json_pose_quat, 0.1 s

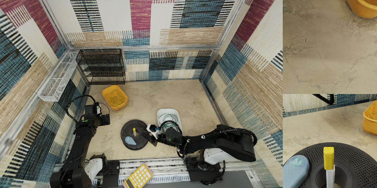R 163 42 142, 41 88 -22, 90 -43 0, 35. L 270 332 139, 55 6 -83, 10 -100 -1, 92. Camera -117 59 869, 63 -1 -78, -4 -100 -2
{"right": {"position": [0.163, 0.042, 0.142], "rotation": [0.335, -0.661, -0.418, -0.526], "gripper": 0.035}, "left": {"position": [0.270, 0.332, 0.139], "rotation": [0.018, -0.957, -0.046, -0.287], "gripper": 0.092}}

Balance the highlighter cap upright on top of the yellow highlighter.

{"done": true}
